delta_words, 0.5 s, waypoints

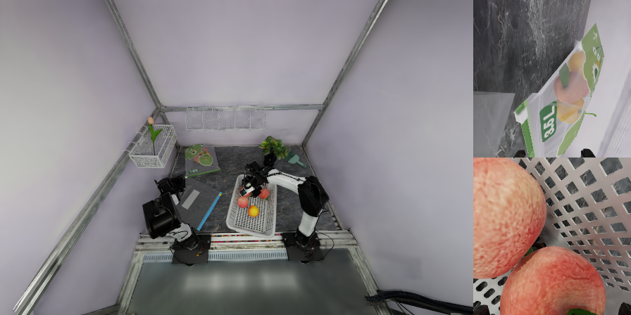R 75 814 396, -42 91 0, -60 -28 75, 90. L -370 793 473, 0 44 90, -11 -89 44, 34. Camera 884, 0 77 64, 100 0 0

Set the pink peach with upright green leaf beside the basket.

R left 6 down 20 away 1 cw 1 open 1 L right 44 up 50 near 32 tipnear 5 cw 4 tipright 1 open 1
